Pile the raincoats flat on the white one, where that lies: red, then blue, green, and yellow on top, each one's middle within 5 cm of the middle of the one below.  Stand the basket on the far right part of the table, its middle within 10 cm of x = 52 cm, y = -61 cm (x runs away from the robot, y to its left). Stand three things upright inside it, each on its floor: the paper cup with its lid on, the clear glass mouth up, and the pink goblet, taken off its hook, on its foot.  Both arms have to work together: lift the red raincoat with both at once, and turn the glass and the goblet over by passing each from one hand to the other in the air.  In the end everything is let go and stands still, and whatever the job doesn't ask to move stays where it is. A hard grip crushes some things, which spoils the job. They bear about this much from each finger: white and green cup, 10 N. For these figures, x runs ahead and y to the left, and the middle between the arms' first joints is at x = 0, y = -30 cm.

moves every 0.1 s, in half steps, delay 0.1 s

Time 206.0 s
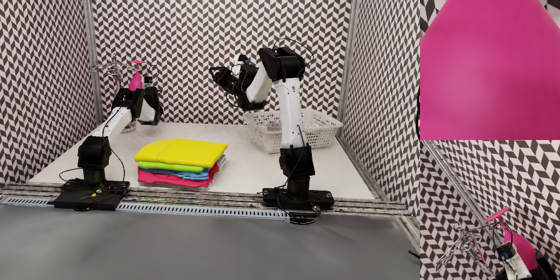C520 R503560605439471573550558565037 L413597675443475578579511561083

L497504499
L497506499
L496508500
L494514500
L493516503
L493520503
L495522504
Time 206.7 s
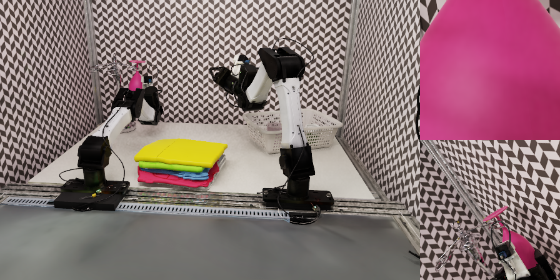C520 R503561605439471574550558564037 L413596675442475578579509561083

L494528502
L494532502494498500500
L494532502494498500500
L493532503494498500500
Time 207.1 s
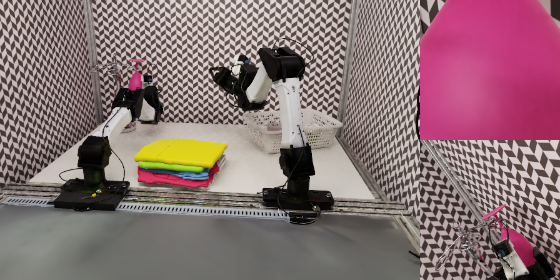C520 R503561605439471574550558564037 L413595675442474577579508561083

L494532502494498500500
L494528502494498500500
L494520502
L496508501
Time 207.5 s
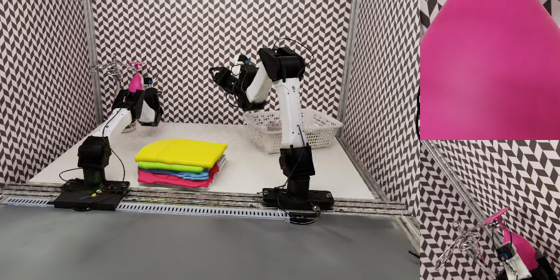C520 R503561605439471574550558564037 L413599675442476578578509562083

hold
hold
hold
hold
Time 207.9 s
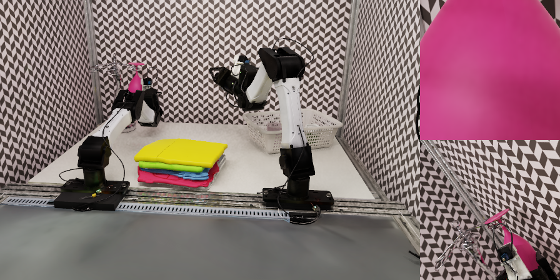C520 R503561605439471574550558564037 L412600675441476578578510562083

L497498503
L496494506
L492494507
L490496508
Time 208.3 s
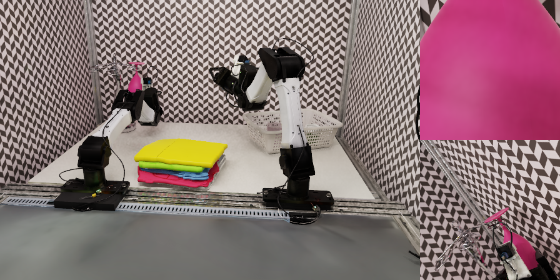C520 R503561605439471574550558564037 L412599676441476577578509562083

L490502508
L493504509
L497504508
L502506506
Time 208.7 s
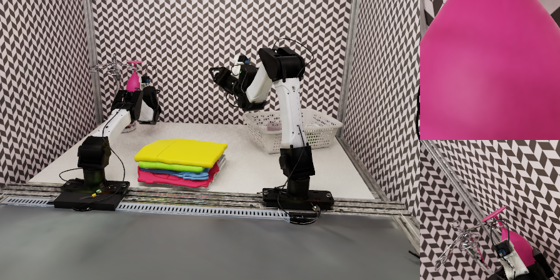C520 R503561605439471574550558564037 L410597677440476577577509563083

L504504505
L506504504
L506504504
L505504502
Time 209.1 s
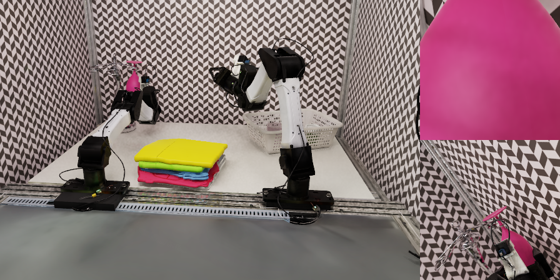C520 R503561605439471574550558564037 L410598677440477577577509563083

L505502502
L505502502
hold
hold
